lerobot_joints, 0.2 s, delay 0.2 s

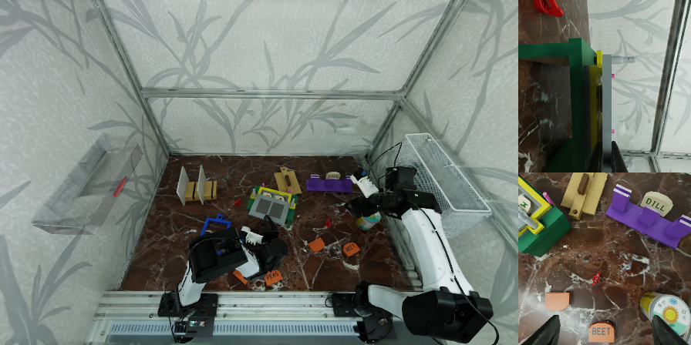R joints -8 70 70 -61 -18 -30, 290 -294 232, 51 25 -82, 44 -90 1, 76. L joints -66 113 38 63 -71 -100, 287 24 108, 99 6 -10, 10 -4 99, 6. Camera -115 62 886, 64 -1 -77, 0 -100 1
{"right_j1.pos": -8.3, "right_j2.pos": 69.6, "right_j3.pos": 70.3, "right_j4.pos": -61.2, "right_j5.pos": -18.1, "right_j6.pos": -30.1, "right_grip.pos": 80, "left_j1.pos": -66.0, "left_j2.pos": 113.4, "left_j3.pos": 37.7, "left_j4.pos": 62.6, "left_j5.pos": -71.0, "left_j6.pos": -99.8, "left_grip.pos": 6}

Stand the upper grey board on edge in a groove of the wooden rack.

{"right_j1.pos": -8.3, "right_j2.pos": 69.6, "right_j3.pos": 70.3, "right_j4.pos": -61.2, "right_j5.pos": -18.1, "right_j6.pos": -30.1, "right_grip.pos": 81, "left_j1.pos": -68.6, "left_j2.pos": 91.3, "left_j3.pos": 33.1, "left_j4.pos": 22.4, "left_j5.pos": -71.0, "left_j6.pos": -103.8, "left_grip.pos": 0}
